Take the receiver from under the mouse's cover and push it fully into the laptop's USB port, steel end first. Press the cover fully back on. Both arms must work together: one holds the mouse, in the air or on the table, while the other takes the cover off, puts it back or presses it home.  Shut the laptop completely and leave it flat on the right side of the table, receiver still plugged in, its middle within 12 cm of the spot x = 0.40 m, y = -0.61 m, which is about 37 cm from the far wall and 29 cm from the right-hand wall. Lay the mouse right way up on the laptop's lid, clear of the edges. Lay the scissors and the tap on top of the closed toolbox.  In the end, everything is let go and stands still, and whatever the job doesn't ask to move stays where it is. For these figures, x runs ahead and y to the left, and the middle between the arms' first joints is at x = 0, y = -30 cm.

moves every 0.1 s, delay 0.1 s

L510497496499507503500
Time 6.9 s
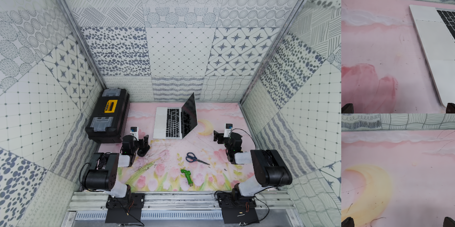C551 R592709383493538592600505506092 L454713375520546587598483487092

L520494492498514506500
L529489489498520508500
L535483489499525509500
L537483490499526510500
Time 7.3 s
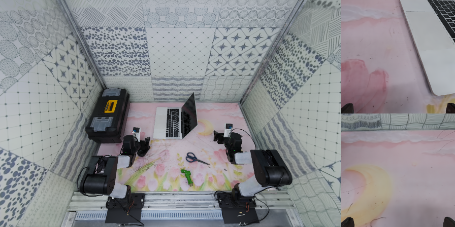C551 R592709383493538592600505506092 L458713372526550582596487477092

L537486488498527510500
L537490485497527510500
L536491484497527510500
L536491483497527510500
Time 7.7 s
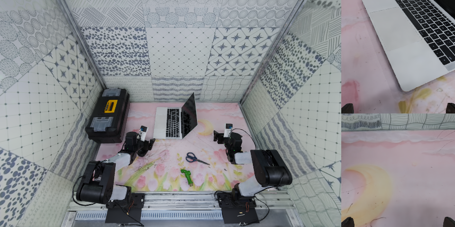C551 R592709383493538592600505506092 L469709370540555573589495454092

L537490483498528509500
L537491483498528508500
L537493482499528508500
L537496482499528507500
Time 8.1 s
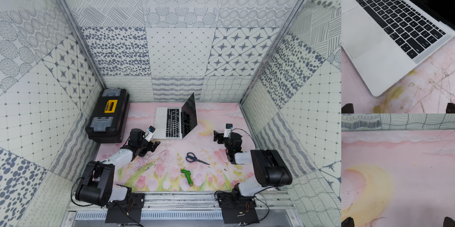C551 R592709383493538592600505506092 L479707366552562559575501433092

L537499481498528507500
L536502481497528507500
L536500481497528507500
L536500481497528507500
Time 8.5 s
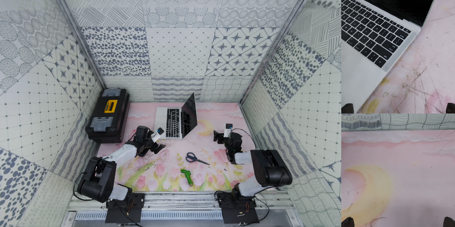C551 R592709383493538592600505506092 L490707362560567544555505417092

L536499480497528507500
L535500479497528506500
L534501478496528506500
L533501478496527506500
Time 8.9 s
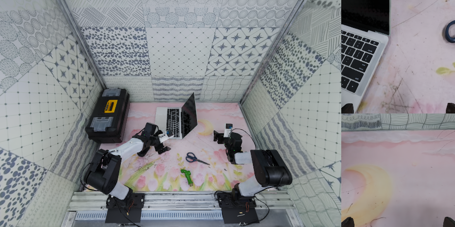C551 R592709383493538592600505506092 L501707358563573526531507405092

L533501477496527506500
L533500476496527506500
L532500476495528507500
L521500481495520505500
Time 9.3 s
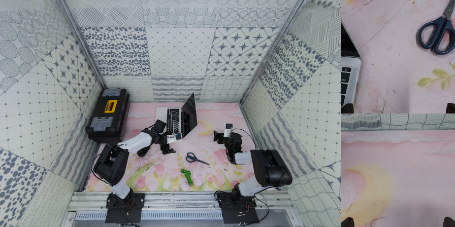C551 R592709383493538592600505506092 L512708354562578509505507400092

L518500481495519504500
L515501480495517504500
L519500481495518504500
L515499483495514502500
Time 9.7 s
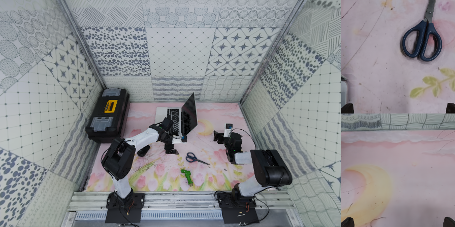C551 R592709383493538592600505506092 L518708351558582497488506401092

L511499484495511502500
L508499485495510502500
L511499487495510501500
L511499487495510501500
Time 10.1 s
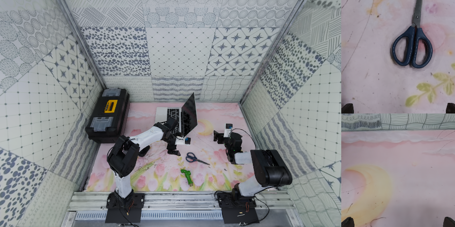C551 R592709383493538592600505506092 L522708349555583491478504403092

L510500487495509501500
L510499487495509501500
L510498487495509501500
L507498489496507501500
